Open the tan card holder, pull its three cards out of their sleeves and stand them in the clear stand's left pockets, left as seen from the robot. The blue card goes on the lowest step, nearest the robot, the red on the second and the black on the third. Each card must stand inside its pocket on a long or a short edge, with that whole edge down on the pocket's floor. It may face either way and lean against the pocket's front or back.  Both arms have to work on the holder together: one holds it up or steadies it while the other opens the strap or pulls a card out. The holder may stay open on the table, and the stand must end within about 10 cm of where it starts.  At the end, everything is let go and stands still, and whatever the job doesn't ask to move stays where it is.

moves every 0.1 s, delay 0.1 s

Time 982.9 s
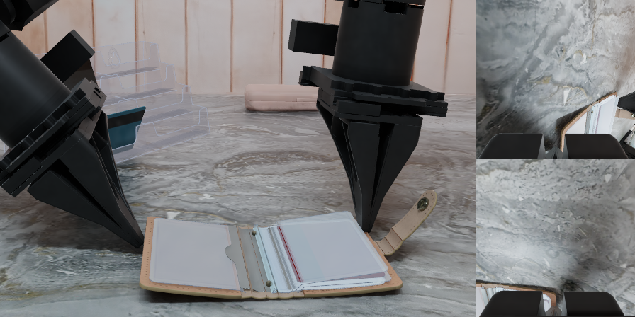C516 R520544359488599497599512511000 L482545354565575507575434510000

R492499502
R493500502
R493500502
R494501502
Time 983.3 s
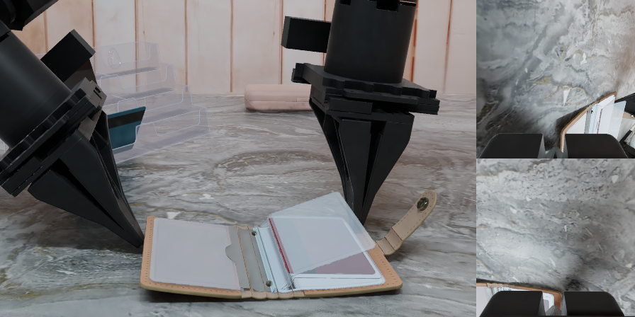C516 R519544359488599498599512511000 L482545354565575507575434510000

R495501502
R496501502
R497502502
R497502502
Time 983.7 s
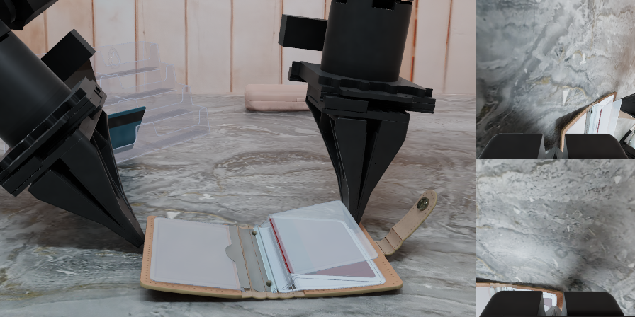C516 R518544359488599498599512511000 L482545354566575508575434510000

R497502501
R498502501
R499503499
R500502498
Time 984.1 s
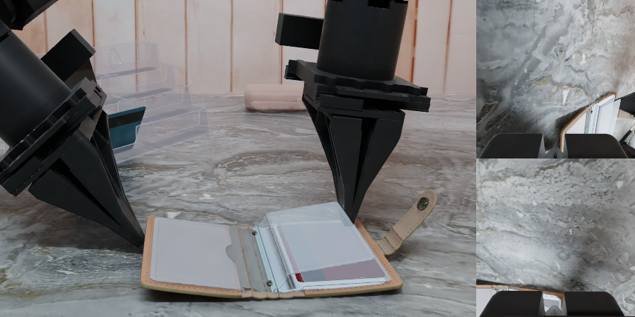C516 R517544360488599498599512511000 L482545354566575508575434510000

hold
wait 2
R495497499498499510500
R489493499497497519500
R486491499497497526500
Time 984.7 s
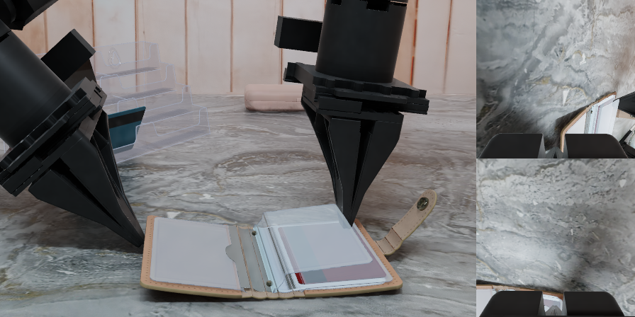C516 R516544360485599497598515511000 L482545354566575508575434510000

R488491500498498529500
R489489500500499527500
R487487501501499525500
R485486501502499521500
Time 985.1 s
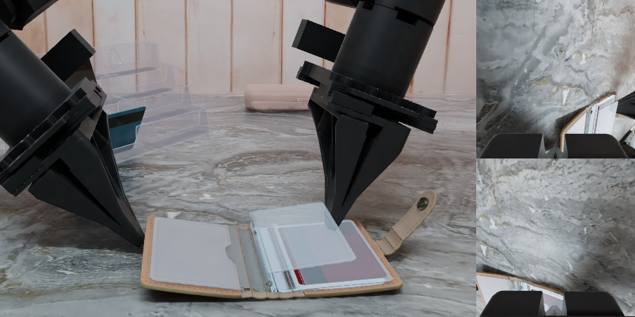C516 R514543358463593491592537507000 L482545354566575508575434510000

R485487501502500518500
R485486500502500511500
R484485500503501506500
R481485501504502503500
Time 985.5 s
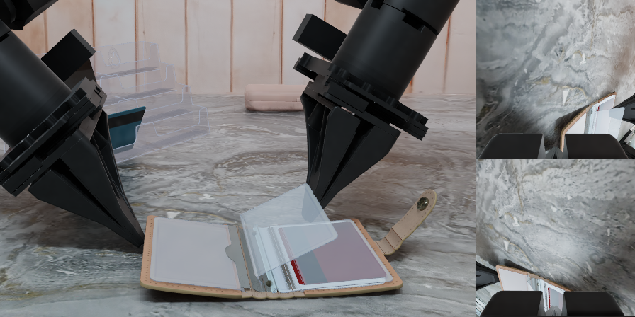C516 R510542358451587489587549506000 L482545354566575508575434510000

R477484502504502502500
R475486505505502499500
R475488507506503496500
R477495506506503492500
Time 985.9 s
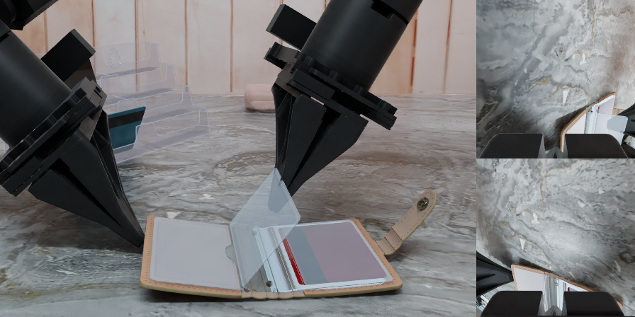C516 R503539356451587489587549506000 L482545354565575508575434510000

R478503504506503488500
R482509503505503485500
R487513502504503482500
R493513503503503483500
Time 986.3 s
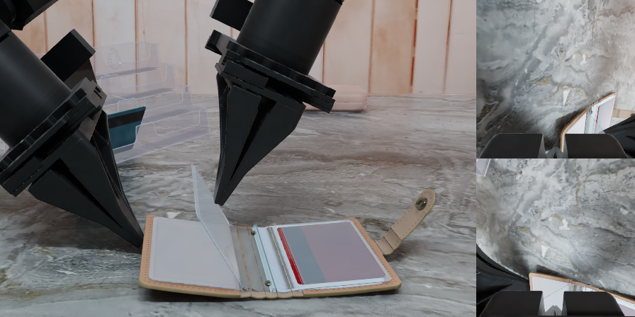C516 R494539356460591493591541510000 L482545354565575508575434510000

R497511504503502485500
R500510504503501489500
R501508503503501493500
R506506501501501494500
